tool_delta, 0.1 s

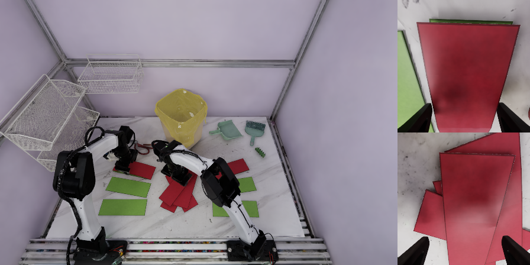R -96 861 403, 3 100 -1, 84 -3 -54, 88. L -346 874 478, -1 100 -2, 20 2 98, 73. Camera 905, 1 78 63, 100 -1 0

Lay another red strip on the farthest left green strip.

R506505518498502504501 L503502509499500501495
